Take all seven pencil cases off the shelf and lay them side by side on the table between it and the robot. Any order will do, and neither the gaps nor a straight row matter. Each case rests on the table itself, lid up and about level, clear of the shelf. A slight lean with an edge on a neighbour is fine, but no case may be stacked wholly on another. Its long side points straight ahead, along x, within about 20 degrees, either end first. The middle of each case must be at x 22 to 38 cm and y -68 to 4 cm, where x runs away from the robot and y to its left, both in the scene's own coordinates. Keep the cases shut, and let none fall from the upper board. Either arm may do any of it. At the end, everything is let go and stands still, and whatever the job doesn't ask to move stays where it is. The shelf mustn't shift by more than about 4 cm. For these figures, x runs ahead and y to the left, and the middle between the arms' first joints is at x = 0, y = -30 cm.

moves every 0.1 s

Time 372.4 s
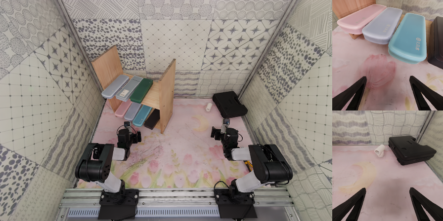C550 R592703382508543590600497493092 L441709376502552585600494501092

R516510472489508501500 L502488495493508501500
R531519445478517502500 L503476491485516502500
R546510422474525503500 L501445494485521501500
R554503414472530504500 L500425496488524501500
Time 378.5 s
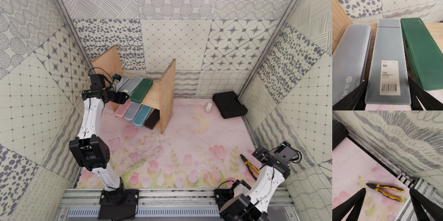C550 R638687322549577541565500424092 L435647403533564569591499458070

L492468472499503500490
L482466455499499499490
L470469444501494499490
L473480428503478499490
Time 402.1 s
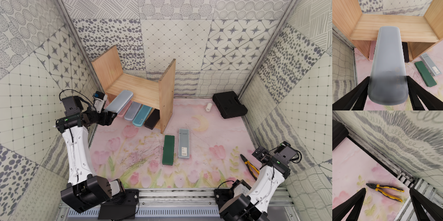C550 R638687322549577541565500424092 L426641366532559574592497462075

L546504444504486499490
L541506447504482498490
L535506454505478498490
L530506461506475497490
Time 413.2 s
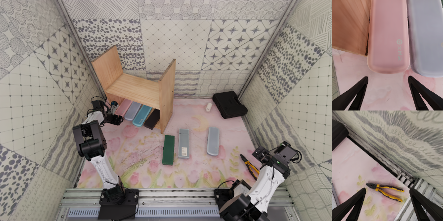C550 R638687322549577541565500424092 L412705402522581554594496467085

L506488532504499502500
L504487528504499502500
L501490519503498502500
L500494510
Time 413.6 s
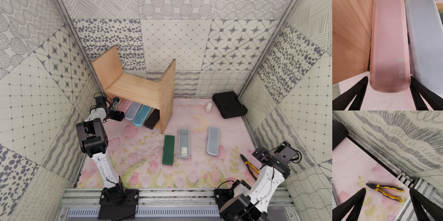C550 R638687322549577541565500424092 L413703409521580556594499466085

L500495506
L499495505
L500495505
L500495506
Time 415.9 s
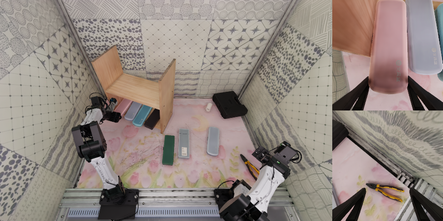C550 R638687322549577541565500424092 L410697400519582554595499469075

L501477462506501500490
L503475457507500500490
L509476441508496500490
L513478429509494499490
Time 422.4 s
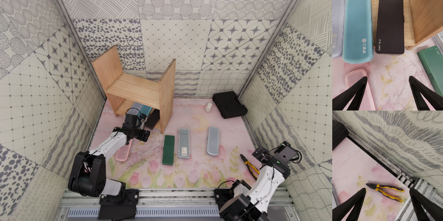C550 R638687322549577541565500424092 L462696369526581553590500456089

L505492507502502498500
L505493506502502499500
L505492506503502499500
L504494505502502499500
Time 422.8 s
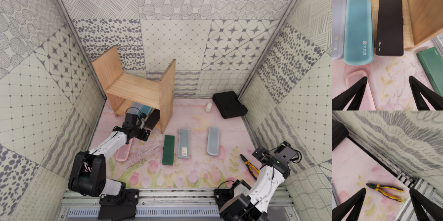C550 R638687322549577541565500424092 L462695370527580553589500455089

L504496503
L503498503
L502499501
hold
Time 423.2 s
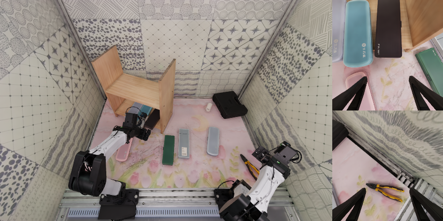C550 R638687322549577541565500424092 L463695371528580553589499454089

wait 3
L505509509502500499492
L511520518504501498492
L514523521501501499495
L513520519
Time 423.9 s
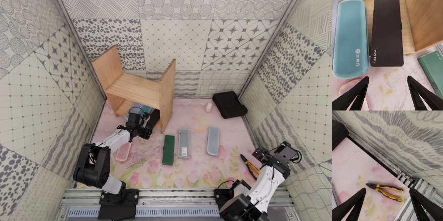C550 R638687322549577541565500424092 L466699375530579554588500452082

L511509519499499499500
L511497524
L510494526501498498500
L510497523
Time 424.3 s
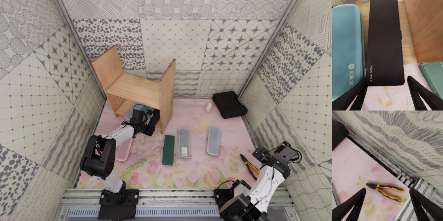C550 R638687322549577541565500424092 L471701383531579553587499451082

L507501517499497499500
L506503512498497500500
L502504506498497500500
L499503503498497500500
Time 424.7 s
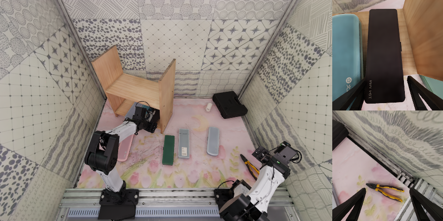C550 R638687322549577541565500424092 L474701387532578554587499450082

L497504500498497500500
L496504499498497500500
L496504499498497500500
L496504499498497500500
L497504499498497501500
L497503499498498501500
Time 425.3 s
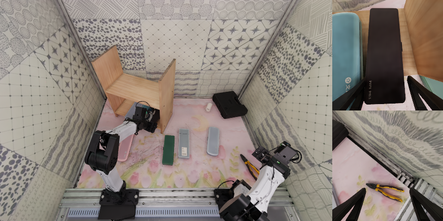C550 R638687322549577541565500424092 L473701387532578554587498451082

L497503499
L498501499
hold
hold
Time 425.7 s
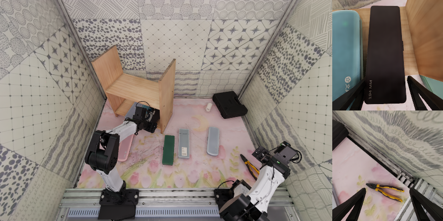C550 R638687322549577541565500424092 L473701387531579553588498452082

L499500499500500500471
L499500500500500500471
L500500500500500500484
L501500499500500500484
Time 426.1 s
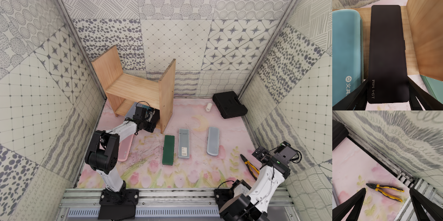C550 R638687322549577541565500424092 L473701387530579553588498453069

L501500499500500500484
L493488482498500500490
L486476464496499501490
L475473441496489501490
L468474427497480501490
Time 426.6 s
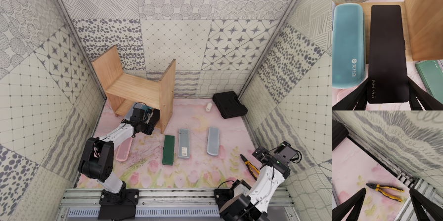C550 R638687322549577541565500424092 L469696376527581552590498457069

L473483419501461499490
L482492417503446498490
L503496424504444497490
L511495436506445497490
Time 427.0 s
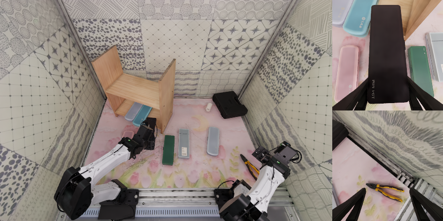C550 R638687322549577541565500424092 L472693348508581558599497490069

L524498447505454497490
L536498452504463497490
L558499464504481500490
L572501474503495503490
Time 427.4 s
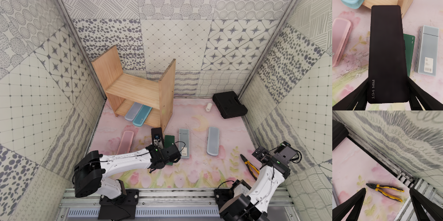C550 R638687322549577541565500424092 L493694331496582557599497511069

L579503490503502503490
L582502501503505501490
L580502509503507501490
L579503511503510503490
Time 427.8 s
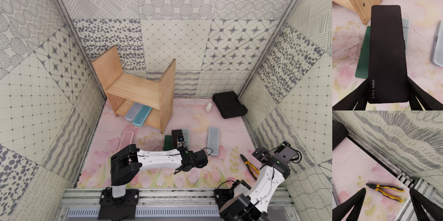C550 R638687322549577541565500424092 L524697330501582557600495505069

L577509512503512504490
L575515511503514505490
L560526512502512504490
L546533515502509503490
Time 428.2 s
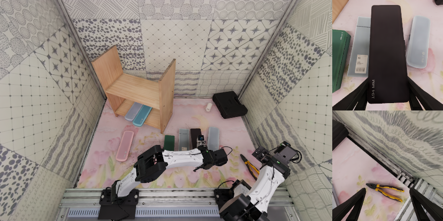C550 R638687322549577541565500424092 L549703335508581558600494495069

L518539513501505504490
L502540511501503503490
L493532509501501503490
L491527508501500503490
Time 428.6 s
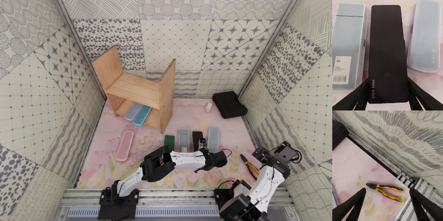C550 R638687322549577541565500424092 L552714337508581558600496492069

L496515507
L497507504
L496504503
L495504503
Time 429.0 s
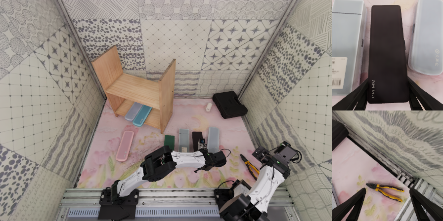C550 R638687322549577541565500424092 L552716337508581558600496493069

L495504503
L495504503
L495504503
L495504503
L496504503
L496504503
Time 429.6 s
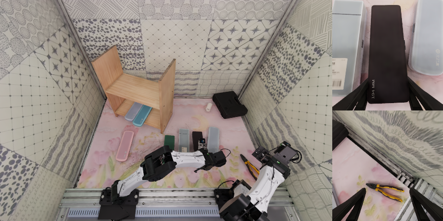C550 R638687322549577541565500424092 L552716338508581558600497492069

L496504502
L497502501
L498501500
hold
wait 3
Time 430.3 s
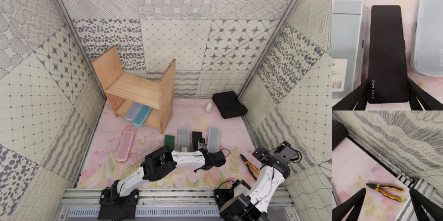C550 R638687322549577541565500424092 L551716338507581558600498491069

hold
hold
hold
L499500500500500499516
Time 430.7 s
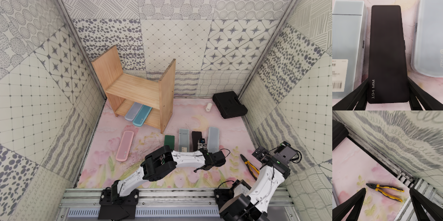C550 R638687322549577541565500424092 L551717338506581559600498492070

L499500500500500499516
L500499500500500499513
L503496500
L504495500
L503496500
L498475497499501500500
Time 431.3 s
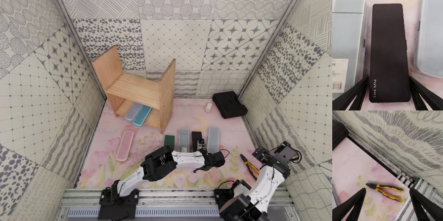C550 R638687322549577541565500424092 L550718338505581559600499492084

L492455494
L484442499500504499500
L478431505501506495500
L459441515503510494507
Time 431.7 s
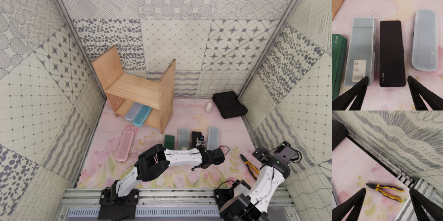C550 R638687322549577541565500424092 L545704338508580560599498489085

L440460525503512495507
L430480531503513497500
L434487532503514497500
L442488530503516496500
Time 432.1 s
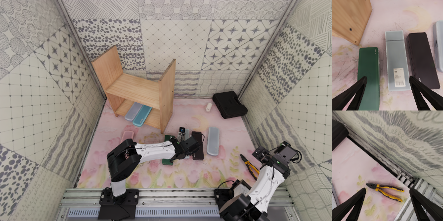C550 R638687322549577541565500424092 L517699348510579560599501483090

L444487528503517496500
L444487528503518496500
L444488527503519496500
L445490527503520496500
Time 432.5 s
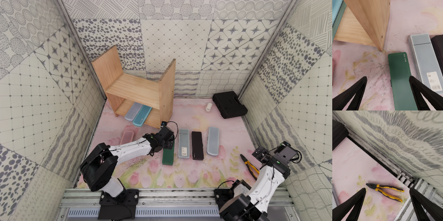C550 R638687322549577541565500424092 L494698357513579560597501477090

L446491526503521496500
L448490530504521496500
L449488533504521496500
L452488533504519496500
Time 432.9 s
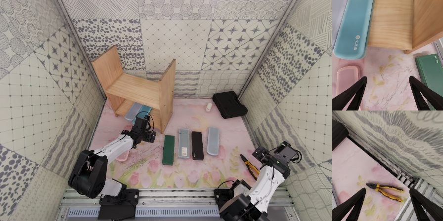C550 R638687322549577541565500424092 L465698369517580558595501470090

L453489532504517496500
L466488529504514496500
L475490524503511496500
L489492514502508496500
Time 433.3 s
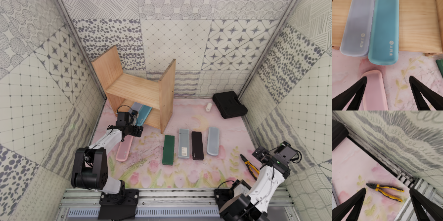C550 R638687322549577541565500424092 L448697377519579558594502467090

L496492508502505496500
L502493504502504496500
L505493504502504495500
L507492504502504495500
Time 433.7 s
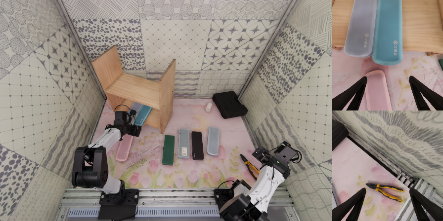C550 R638687322549577541565500424092 L446697378519579558594501467090

L508492504502504495500
L508492504502504496500
L508492504502504496500
L507493504502503496500
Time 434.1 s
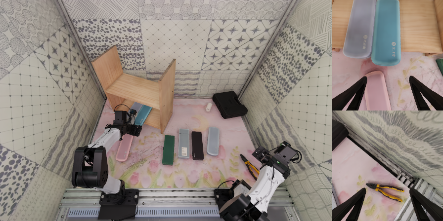C550 R638687322549577541565500424092 L447696378522578558594500465090

L505495503501502497500
L503498502
hold
hold
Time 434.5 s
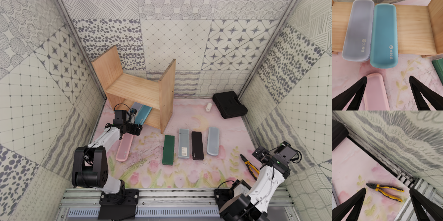C550 R638687322549577541565500424092 L448695379525577558593498463090

hold
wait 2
L498509506501500501495
L497516513502500501495
L499518519
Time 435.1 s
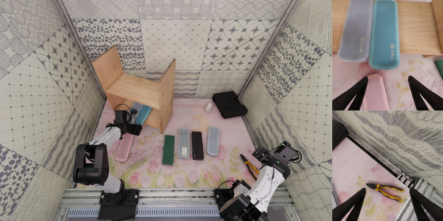C550 R638687322549577541565500424092 L448699380525578557593497463086

L502515522502500501500
L506505525
L509496529504500501500
L508492528505499501500
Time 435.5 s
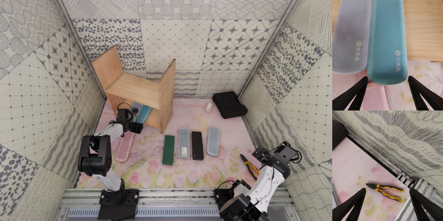C550 R638687322549577541565500424092 L449703387525579556593497463086

L508494523504499501500
L505498514
L502499508
L501498505
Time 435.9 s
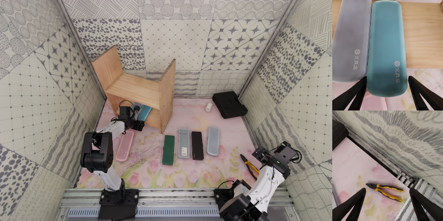C550 R638687322549577541565500424092 L451702390525578557592498462086

L500497505
L500497505
L501498505
L501498504
